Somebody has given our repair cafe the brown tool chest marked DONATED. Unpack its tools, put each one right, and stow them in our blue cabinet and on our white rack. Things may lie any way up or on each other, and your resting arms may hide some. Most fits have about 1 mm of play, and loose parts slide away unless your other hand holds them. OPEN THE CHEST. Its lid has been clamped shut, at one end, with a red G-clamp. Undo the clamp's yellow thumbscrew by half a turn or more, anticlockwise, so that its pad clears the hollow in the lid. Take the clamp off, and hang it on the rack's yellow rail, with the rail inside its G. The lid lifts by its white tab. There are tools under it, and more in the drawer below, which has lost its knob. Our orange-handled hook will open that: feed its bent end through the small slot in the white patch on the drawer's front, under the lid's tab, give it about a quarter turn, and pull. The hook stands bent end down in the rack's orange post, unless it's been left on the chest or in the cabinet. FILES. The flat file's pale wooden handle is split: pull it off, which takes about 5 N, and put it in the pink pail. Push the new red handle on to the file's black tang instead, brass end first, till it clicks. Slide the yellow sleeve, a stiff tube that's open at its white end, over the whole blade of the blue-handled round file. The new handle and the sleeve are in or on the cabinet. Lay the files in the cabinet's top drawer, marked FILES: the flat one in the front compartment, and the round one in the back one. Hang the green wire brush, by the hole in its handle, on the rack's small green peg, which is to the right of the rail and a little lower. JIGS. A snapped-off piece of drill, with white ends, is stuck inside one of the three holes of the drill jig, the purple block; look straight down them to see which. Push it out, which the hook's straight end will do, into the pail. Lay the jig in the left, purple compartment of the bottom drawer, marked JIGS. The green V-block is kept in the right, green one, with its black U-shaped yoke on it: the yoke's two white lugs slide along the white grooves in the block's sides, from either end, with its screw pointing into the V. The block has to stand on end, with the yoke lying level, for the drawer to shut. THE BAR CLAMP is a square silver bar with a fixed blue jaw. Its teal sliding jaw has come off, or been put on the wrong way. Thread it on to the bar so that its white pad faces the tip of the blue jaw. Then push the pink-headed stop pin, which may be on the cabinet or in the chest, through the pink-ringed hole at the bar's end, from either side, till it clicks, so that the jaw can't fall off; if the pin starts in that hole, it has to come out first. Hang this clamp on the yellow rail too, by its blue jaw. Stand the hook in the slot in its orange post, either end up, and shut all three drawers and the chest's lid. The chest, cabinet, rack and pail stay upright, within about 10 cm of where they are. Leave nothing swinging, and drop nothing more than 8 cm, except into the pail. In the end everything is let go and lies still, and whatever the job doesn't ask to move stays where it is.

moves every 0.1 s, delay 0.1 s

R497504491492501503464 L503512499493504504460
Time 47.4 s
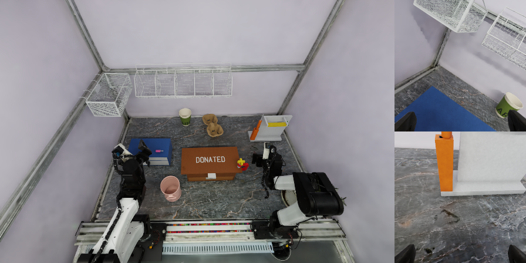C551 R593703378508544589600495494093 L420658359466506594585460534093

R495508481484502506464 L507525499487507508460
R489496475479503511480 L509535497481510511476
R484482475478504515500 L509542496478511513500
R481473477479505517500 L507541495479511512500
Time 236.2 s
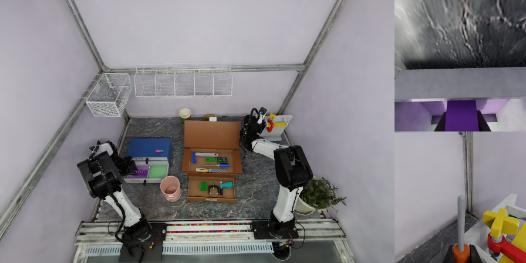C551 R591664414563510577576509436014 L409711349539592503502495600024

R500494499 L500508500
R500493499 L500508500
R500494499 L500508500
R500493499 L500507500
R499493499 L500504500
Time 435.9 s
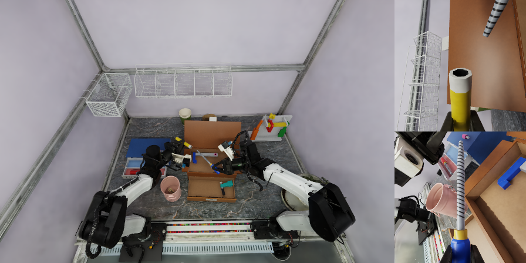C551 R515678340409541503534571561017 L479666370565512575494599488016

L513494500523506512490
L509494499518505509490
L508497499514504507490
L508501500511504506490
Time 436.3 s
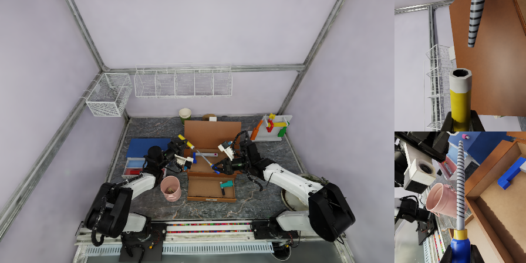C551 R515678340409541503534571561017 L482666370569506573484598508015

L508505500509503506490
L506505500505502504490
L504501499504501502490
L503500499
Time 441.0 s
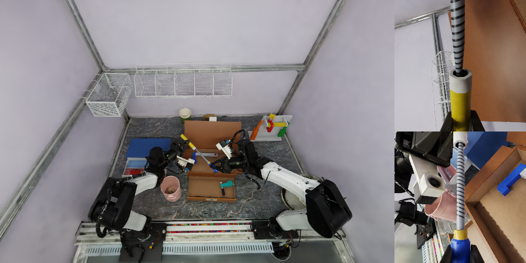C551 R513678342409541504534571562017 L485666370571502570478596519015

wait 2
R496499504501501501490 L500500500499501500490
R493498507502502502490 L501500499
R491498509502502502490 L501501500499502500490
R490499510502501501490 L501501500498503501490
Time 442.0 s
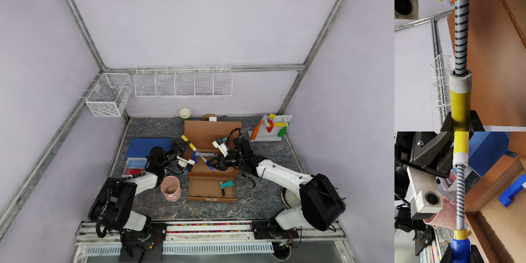C551 R508678345408540505534570562017 L486668370573504568478596518015

R488495514 L498495503
R488495514500501499490 L498495504
R487495514 L499496503
R487495514 L500498501
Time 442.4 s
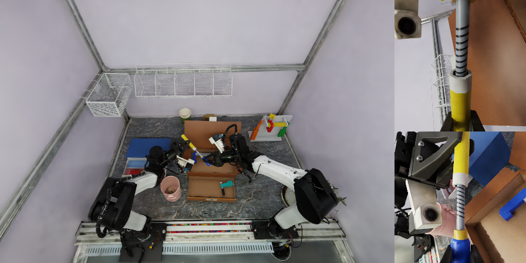C551 R504675350408539506534570563017 L485667370573504568478596518015

R487497513 L501500499500500500490
R489498512 L501501499
R491499509
R493499507499499500490
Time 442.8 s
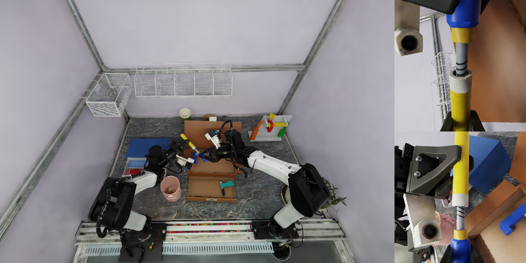C551 R499674354408540506535570563017 L485666371572504569478596518015

R494499506 L501500498501499500490
R494498506 L501500498
R494498506499499499490 L501500498
R494498506 L501500497
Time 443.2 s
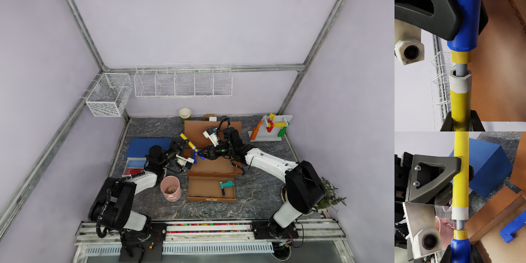C551 R497673356408540506534570562017 L484666371572504570477596518015

R495500504 L500501497
R498502501 L499502498
R499502500 L501502498
L501501498
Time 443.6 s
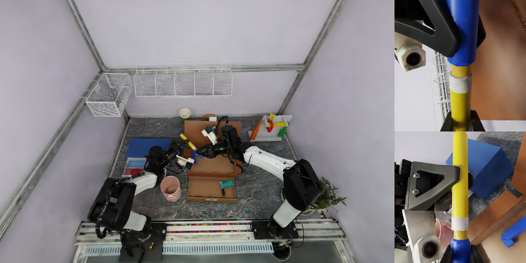C551 R496672357409540505534571562017 L484666371571503570477596519015

L502500499
hold
hold
hold
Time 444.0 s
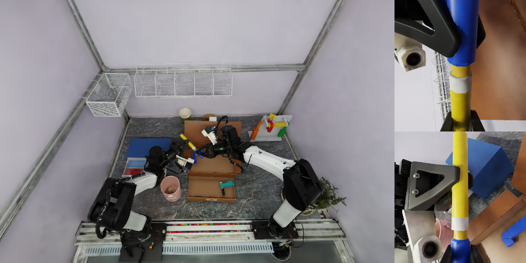C551 R496672357409540505535571562017 L484666371571503571477596519015

L502500499
L502500498
L502500498
L502500498
L502500499
L502499499
L502499499
L502500499
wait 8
R504506496493501495490 L501499499496500494490
R507512492487501489490 L501499499492500489490
R507512492488501489490 L501499499492500489490
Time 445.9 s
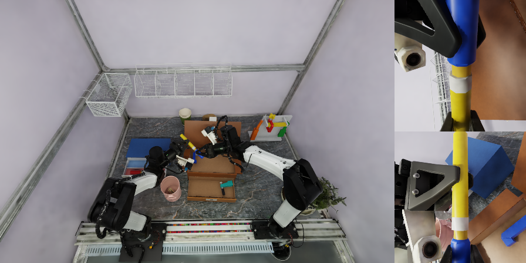C551 R496672357409542504535571561017 L484666371571503571478596517015

R508513491485501485490 L500500500490500487490
R510513489481501482490 L500502501487501485490
R507510492484501484490 L499502502489500486490
R505509494489501488490 L499501501493500490490
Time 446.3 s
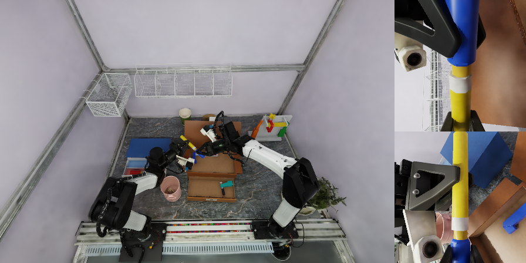C551 R497671357414551498542574553017 L485668371571503571489599507015

R503509495493501492490 L499500501496500493490
R501507497495500494490 L499501501497500495490
R499505499497500495490 L498500501498500496490
R498503500498500496490 L498500501499500497490
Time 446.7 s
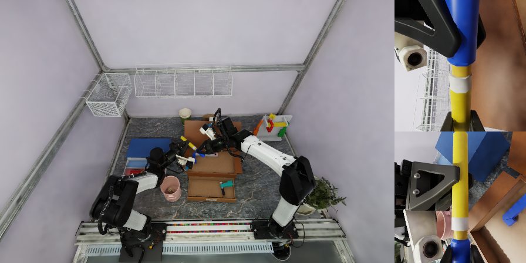C551 R497670357417555495546574548017 L485668371571503570495600501015

R497501502 L498501501499500498490
R497502502
R497503502
R498503501
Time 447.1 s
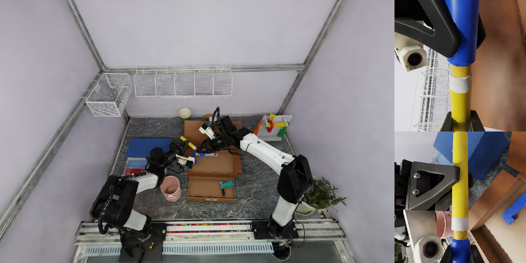C551 R497669357418557493548574547017 L485668371571503571497600499015

R498503501
R498503501
R498503501
R498503501
R498503501
R498503501
R498503501
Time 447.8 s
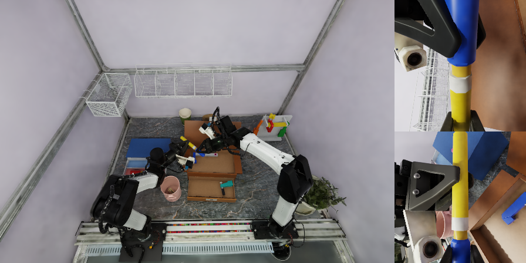C551 R497670357418557494548574547017 L485669371571503571497600500015

R498503501
R498502501
R500501500500500500490
R501499498499499501490 L499501500500500500490
R501500499500500501490
R501500500 L500500500
R501500500500500500526
R501500500500500500526
R501500500500500500521
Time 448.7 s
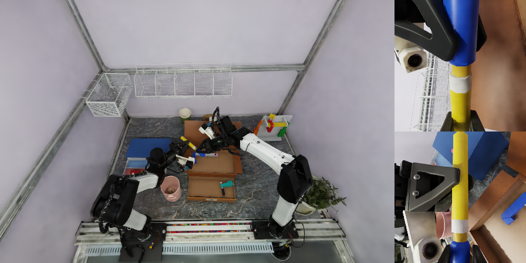C551 R497669357418557494548574548031 L486668370573502569497600500015

R502501497 L491502507499494500490
R503502496 L488503510499492500490
R503502496 L490503509499493500490
R504503495 L491502508499494500490
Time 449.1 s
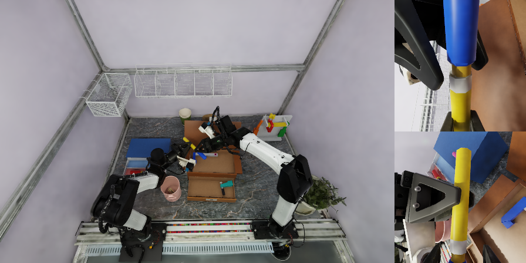C551 R496669358418556495547573549042 L488668368575501566497600501015

R504503494497499499500 L493502507499495500490
R510499494497499499500 L495502505499496500490
R514496494497499499500 L497502503
R515494493497499499500
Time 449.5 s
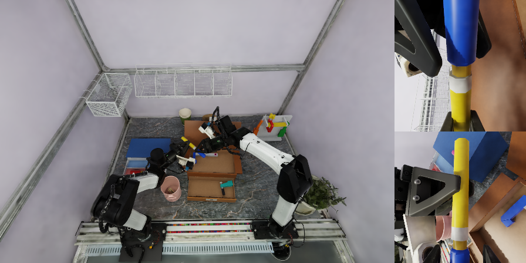C551 R497670358418557494548573548042 L486669370572502570497600500015

R515489494
R513486494
R512482493
R509482493500499503500
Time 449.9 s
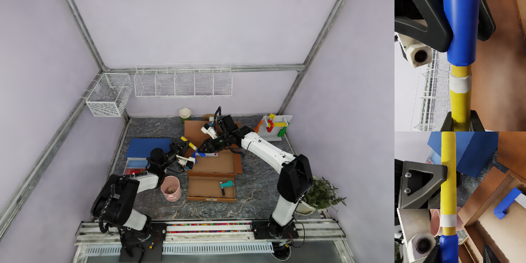C551 R500671358420559493550573547042 L485669370571502570497600500015

R509481493501499503500
R509480494501499503500
R510480494501499503500
R508481494501499503500
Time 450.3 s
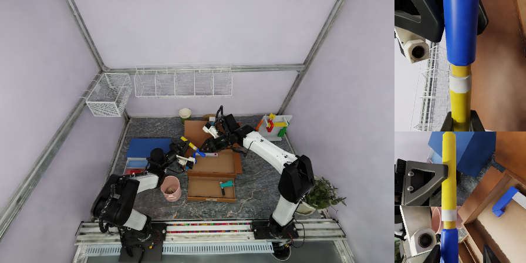C551 R502669358420559494550573547042 L485669371571502570497600500015

R506482493501499503500
R504483493501499503500
R503484493500499503500
R503485493500499503500
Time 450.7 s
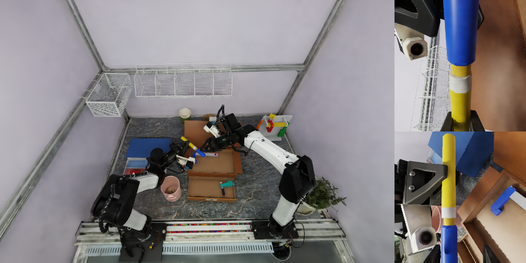C551 R503669358420559494550573547042 L485669371571502570497600500015

R503485493500499503500
R503486494501499503500
R502491497
R501497499
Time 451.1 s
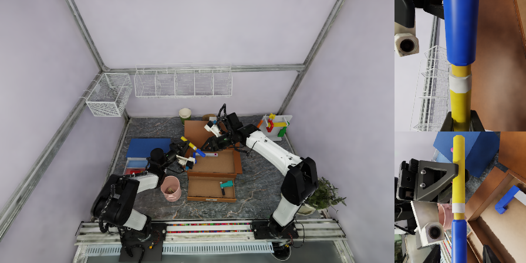C551 R504665357418557494548573548042 L485669371571502570497600500015

hold
R500503500
R499503501
R499503501
R499503501
R499503501
R500503501
R500503501
R500503501
R499503501
R499503501
R500502501
R500503501
R499502501
R500502500
R500502500
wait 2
R514500497501497500500 L492509498494497503490
R529498493503494501500 L484519497487494506490
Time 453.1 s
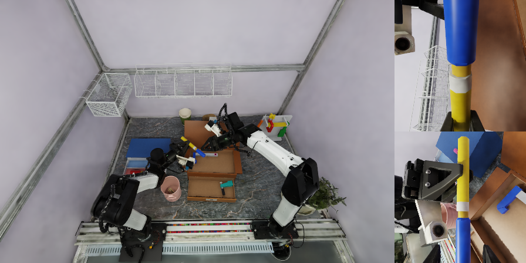C551 R504664357418557494547574548042 L485669371571503570497600499015

R529497492502494501500 L485517496487495506490
R535494489503494502505 L480512494487493507490
R537488485504494503505 L476512493486492509490
R535485484504495504500 L476511493487491509490
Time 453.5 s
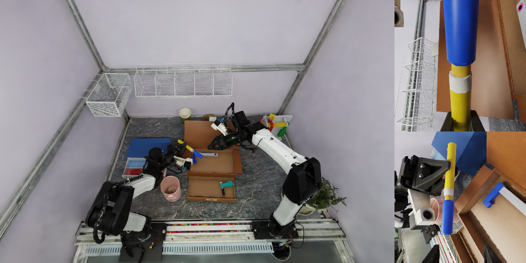C551 R513665359418557494546572552045 L480674369567516573493599485015

R536483486504497505500 L473511492485490510490
R535485486504497505500 L471512492483490511490
R531488485503497505500 L467510492481489512490
R528489485502498505500 L466506492481489512490
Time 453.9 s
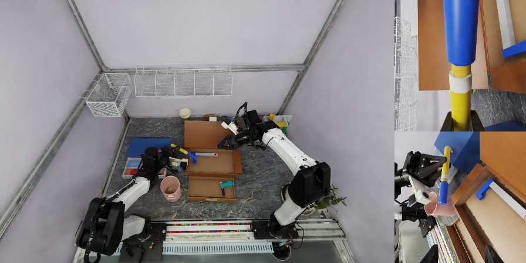C551 R525662360417555497544570556046 L471677367556533576488594468015

R521490484502498504500 L467510488479490513490
R517490485501498504500 L466516485477490513490
R510490486501498504500 L466518481475491514490
R505492487499498503500 L466517479475491513490
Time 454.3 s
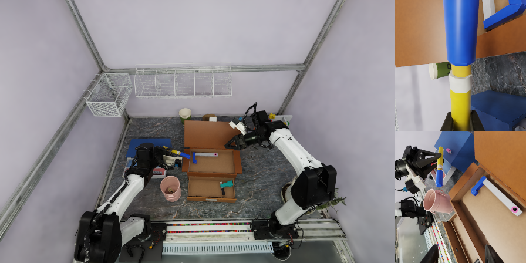C551 R532661360415553499543569558046 L460680365542553573484584448015

R501492487499498503500 L466512480475492513490
R500492487498499502500 L465510481475492513490
R500492488 L466510483475493512490
R500492488 L466510482475494511490
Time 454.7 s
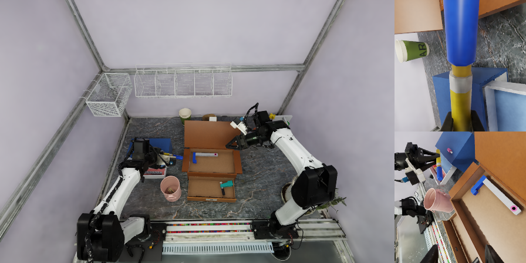C551 R533661359415553498542569558046 L451682362529571564483570430015

R500493489 L468510481475495510490
R500496493 L469508482476495509490
R500500497 L470506483476496509490
R500502499 L469505484477496508490
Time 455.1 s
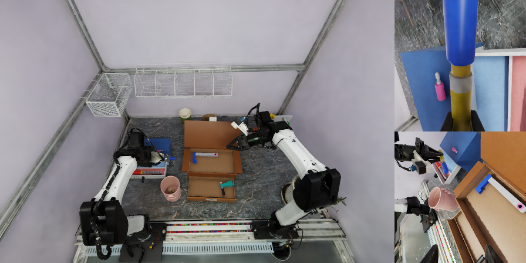C551 R533659356414551498541570558046 L438685360515588545486547413015

R500502500 L469506485477497507490
L469506485477497506490
L471506485477498505490
L475505486479498504490
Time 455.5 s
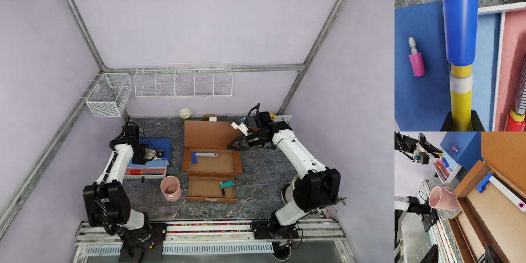C551 R533659356414551497540571558046 L428687359506596526492527404015

L481504486483500503490
L486503485485501501490
L489502486487501501490
L491500489489501500490
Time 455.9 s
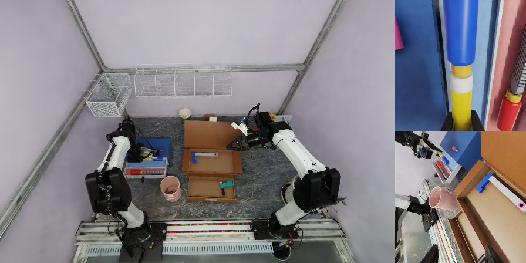C551 R533659356414551497541571558046 L420690358503599513496513401015

L493500490490502500490
L494500491491502500490
L494500492492502500490
L494500493492502500490
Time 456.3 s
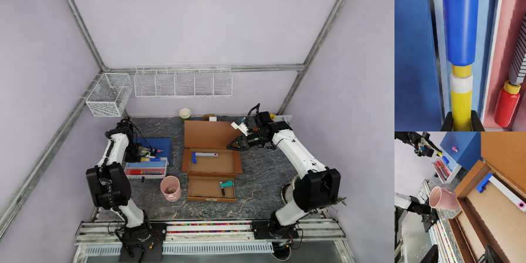C551 R533659356414551497541571557046 L417691358502600507498507400015

L496499493493502499490
L499498493495503499490
L502497492496503499490
L503496492496504499490
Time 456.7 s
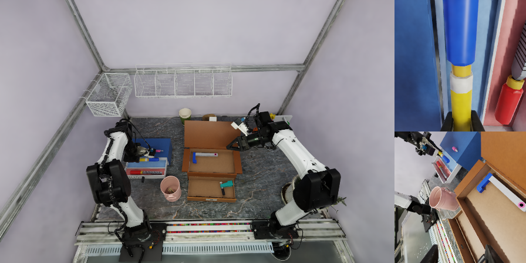C551 R533659356414551497541571557046 L415692358501600503500503400015

L503496492496504499490
L503496492496504499490
L502497493497503499490
L502498495498502499490
